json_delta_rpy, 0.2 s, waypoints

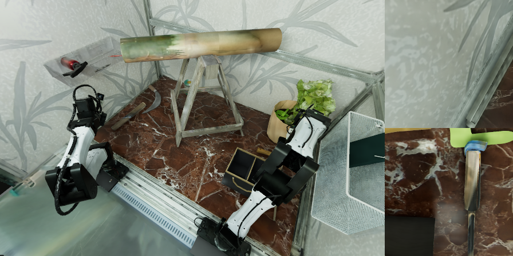R 380 -395 146, 4 -5 -100, 9 -99 5, 39. L 144 497 150, 42 73 -53, 50 -68 -54, 22. Camera -117 -236 782, 54 32 -78, 51 -86 0

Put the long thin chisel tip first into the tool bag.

{"right": {"position": {"x": 18.7, "y": -29.1, "z": -33.2}, "rotation": {"roll": -3.0, "pitch": 1.3, "yaw": 2.0}}, "left": {"position": {"x": 0.0, "y": -0.1, "z": -0.2}, "rotation": {"roll": 0.0, "pitch": 0.0, "yaw": -0.1}}}
